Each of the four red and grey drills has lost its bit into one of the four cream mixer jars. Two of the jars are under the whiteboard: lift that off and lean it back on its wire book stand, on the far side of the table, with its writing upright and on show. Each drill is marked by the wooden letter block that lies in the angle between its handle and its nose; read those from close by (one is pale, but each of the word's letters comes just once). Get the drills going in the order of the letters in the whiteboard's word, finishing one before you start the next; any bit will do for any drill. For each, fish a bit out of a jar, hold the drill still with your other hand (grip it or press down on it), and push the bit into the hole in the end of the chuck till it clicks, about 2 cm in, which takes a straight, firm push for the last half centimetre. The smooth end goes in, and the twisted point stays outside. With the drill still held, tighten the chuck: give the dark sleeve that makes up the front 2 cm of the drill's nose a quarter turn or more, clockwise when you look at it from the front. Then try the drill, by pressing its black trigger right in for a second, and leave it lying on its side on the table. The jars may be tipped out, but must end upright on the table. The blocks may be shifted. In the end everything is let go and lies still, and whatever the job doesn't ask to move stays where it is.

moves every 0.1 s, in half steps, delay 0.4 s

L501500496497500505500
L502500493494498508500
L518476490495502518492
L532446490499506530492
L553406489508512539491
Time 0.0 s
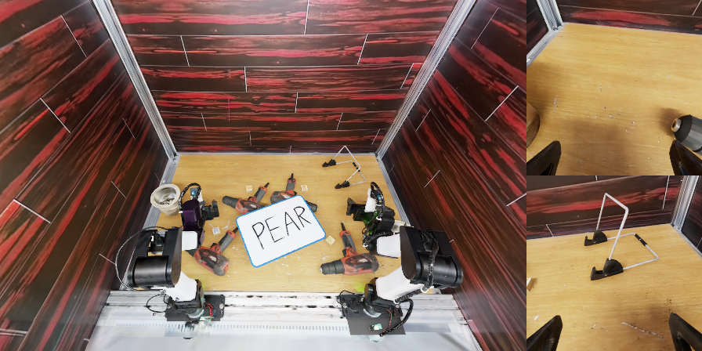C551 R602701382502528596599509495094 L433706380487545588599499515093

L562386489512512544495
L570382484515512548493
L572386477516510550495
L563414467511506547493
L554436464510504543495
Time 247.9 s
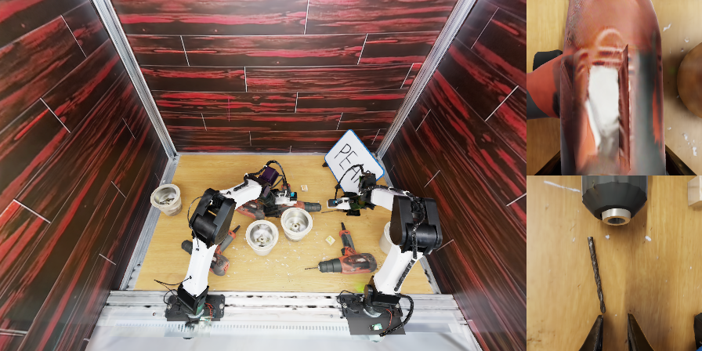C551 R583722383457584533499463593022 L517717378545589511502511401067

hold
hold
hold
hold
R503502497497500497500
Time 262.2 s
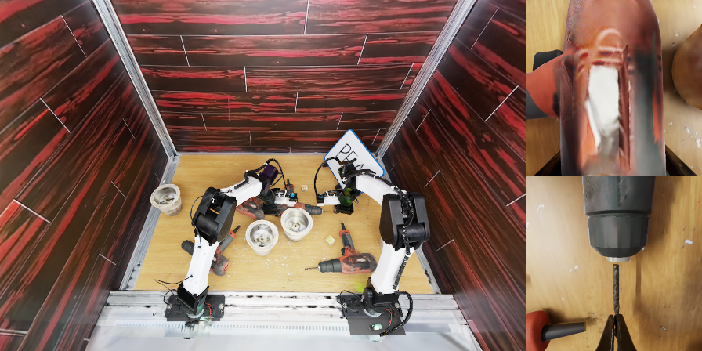C551 R578716373484599503510499599004 L517717379546588505491511401067

hold
R501498504
R501498504
hold
hold
hold
L500500500499500498490
R498498501
R498498501501502497497
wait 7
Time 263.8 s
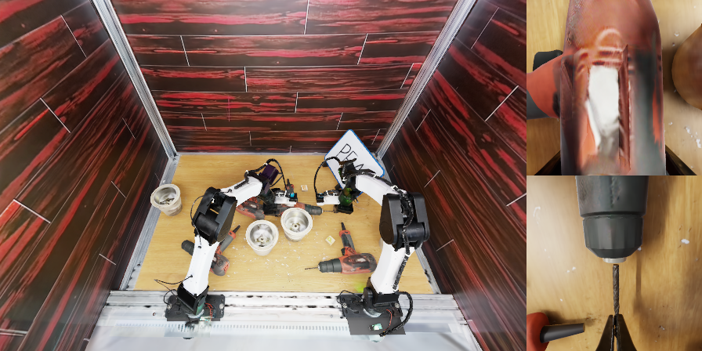C551 R578716374484599503511499599004 L517717379546588505491511401067

hold
hold
hold
hold
hold
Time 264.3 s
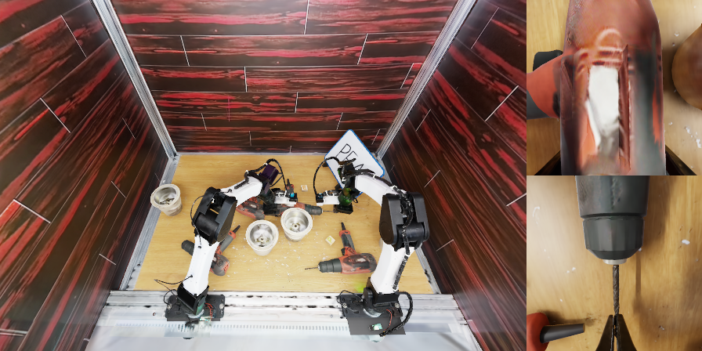C551 R578716374485599503511498599004 L517717379546588505491511401067

hold
R497498499
R496498499
R496498499
R496498499
R496500501
R496500501
R494500502
R492500502
R488500502
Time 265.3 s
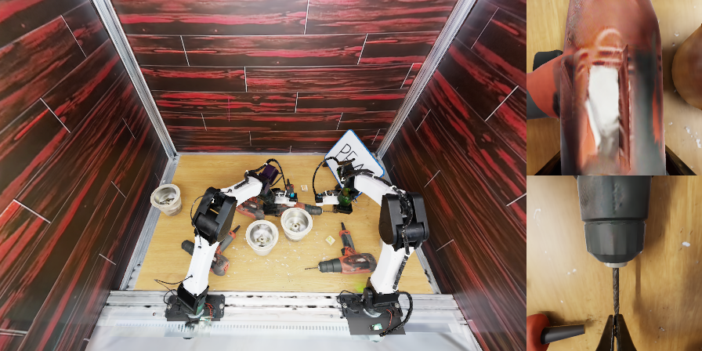C551 R578716374485599503511498599004 L517717379546588505491511401067

R484500503
R482500504
R480500502
R470500505501496508497 L508496499498502494490
R464498505502496512497 L514494498499502492490
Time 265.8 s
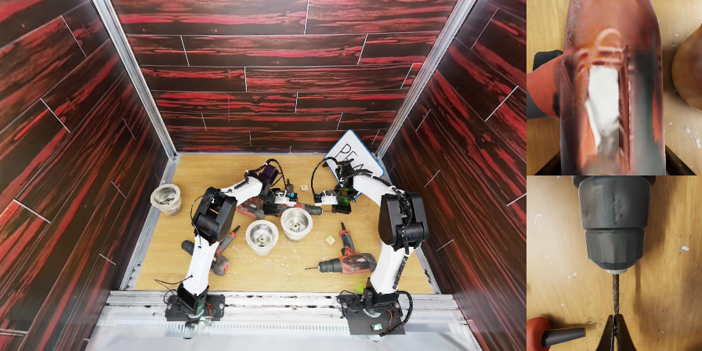C551 R577716374486599504511498599004 L517717379546588505491511401067

R460498506501494516497 L518492498499504492490
R462498506501496516497 L520490498501504489490
R466498505501496516497 L520490498501504489490
R466498505499496517497 L520490498501504489490
R473500502498498513497 L516492499499502492490
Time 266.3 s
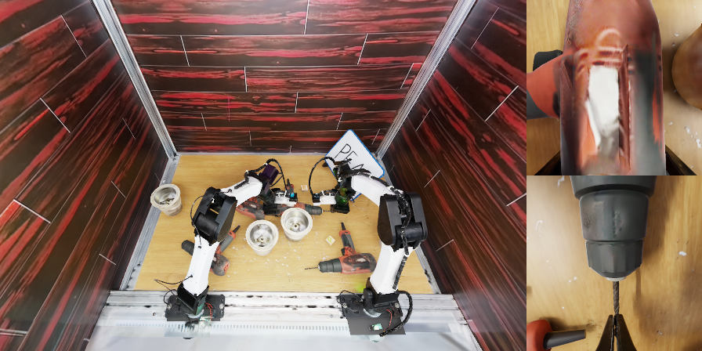C551 R575715374487599504511497599004 L517717379546588505491511401067

R479500500497498511497 L510494499500502494490
R485502500499500509497 L506496500499502496490
R488502502499500509497 L506496500
R488502502499500509497 L506496500
R488502502499498509497 L506496500
R486502502499498509497 L506496500
R486502502499500509497 L506496500
R486502502499500509497 L506496500
R486502502499500509497 L506496500
R488502502499498509497 L506496500
R488502502499498509497 L506496500
R488502502498498507497 L506496500
R490500501 L506496500
R490500501 L506496500
R490500501 L506496500
R492500501 L506496500
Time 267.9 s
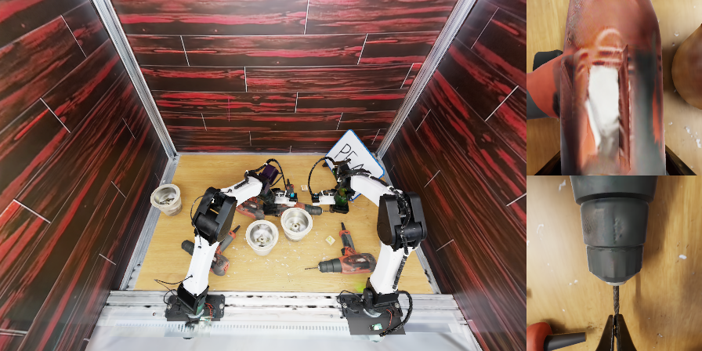C551 R574716374486599504511498599004 L517717379546588505490511401067

R492500501 L506496500
R492500501 L506496500
R492500501 L506496500
R492500501 L506496500
R492500501 L506496500
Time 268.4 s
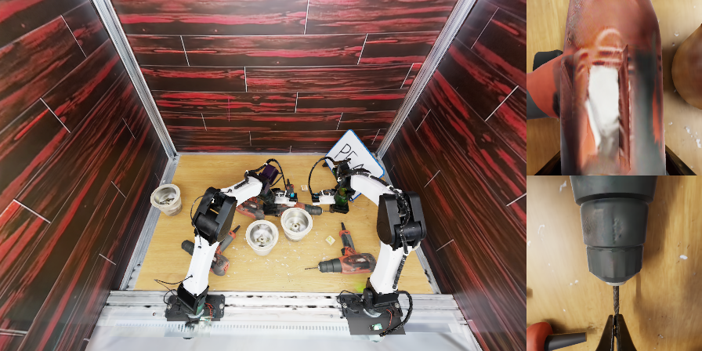C551 R574716374485599503511499599004 L517717379546588505490511401067

R492500501 L506496500
R494500500 L506496500
R494500500 L506496500
R494500500 L506496500
R494500500 L508496499
R494500500 L508496499
R494500500 L508496499
R496500499 L508496499
R496500499 L508496499
R496500499 L508496499
R496500499 L508496499
R496500499 L508496499
L508496499
L508496499
L508496499
R498500501 L504498501
R500500500 L500500500499500496490
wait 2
R500500500500500500517
R500500500500500500517
R502500499499500498513
R539504498499506484500
R554506499497508478500
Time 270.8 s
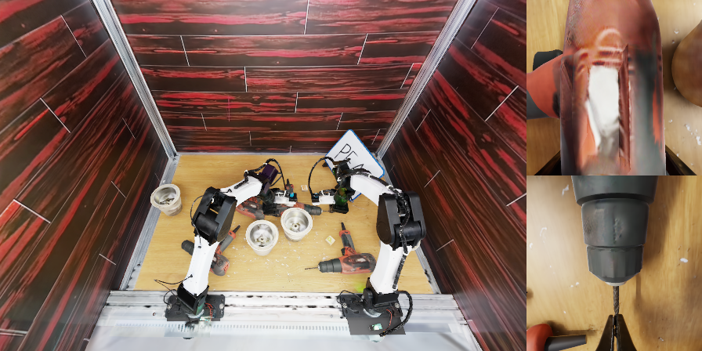C551 R573716374484599503510499599005 L517717379546589505490511401067

R552506498497508478500
R544506499498506480500
R531506499501502483500
R521508502502500493500
R514508504503500501500
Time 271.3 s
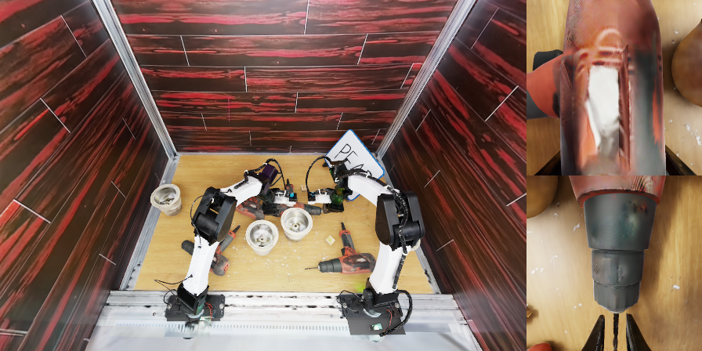C551 R567715375475597503508499600019 L517717379546589505490511401067

R511510503504500507500
R505514503504500513500
R501514502505498517500
R499510504506498519500
R497508505507498521500
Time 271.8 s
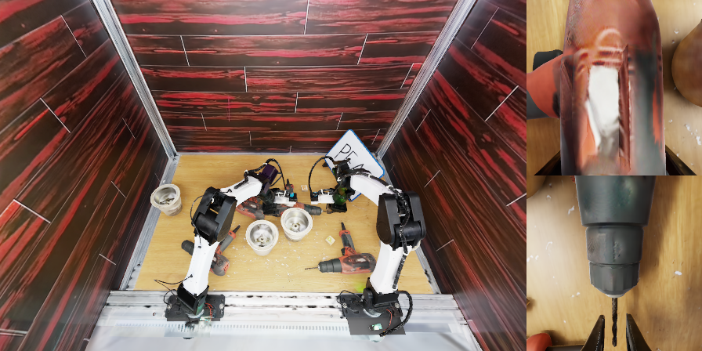C551 R571715375477597503510499600019 L517717379546589505490511401067

R495508506507498521500
R495510506507498521500
R494510506507498521500
R493512504507498521500
R495514504507498521500
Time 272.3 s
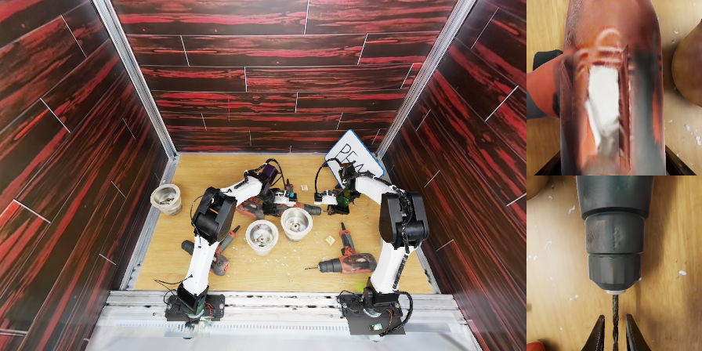C551 R572718374466594504511500599019 L517717379546589505490511401067

R494516502505498522500
R494516502505498522500
R494518502504498520500
R496518499504498520500
R497516499503498516500
